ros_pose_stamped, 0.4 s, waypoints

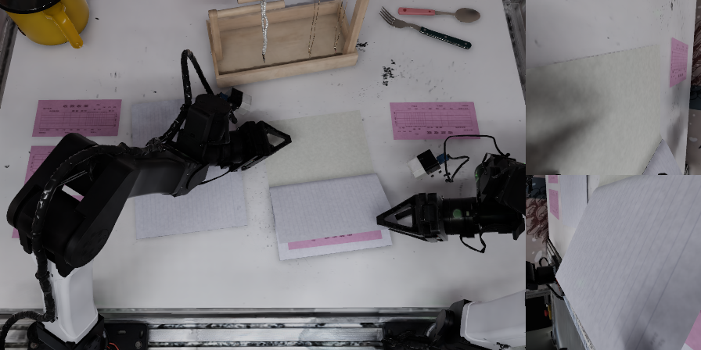R 197 -213 78, 5 89 -45, 7 -46 -89, 49. L 364 -24 32, 29 -82 -50, 0 -52 85, 49. Camera -4 -1 852, 35 1 -94, 0 -100 -1
right_pose: {position: {x: 0.1973, y: -0.2135, z: 0.0778}, orientation: {x: -0.853, y: -0.017, z: -0.042, w: 0.520}}
right_gripper: {position: 0.0487}
left_pose: {position: {x: 0.3642, y: -0.0237, z: 0.0324}, orientation: {x: 0.863, y: 0.071, z: 0.128, w: 0.483}}
left_gripper: {position: 0.0495}

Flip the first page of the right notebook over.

right_pose: {position: {x: 0.2023, y: -0.2146, z: 0.0816}, orientation: {x: -0.854, y: -0.022, z: -0.050, w: 0.517}}
right_gripper: {position: 0.0500}
left_pose: {position: {x: 0.3545, y: -0.0163, z: 0.0051}, orientation: {x: 0.879, y: 0.092, z: 0.106, w: 0.455}}
left_gripper: {position: 0.0498}
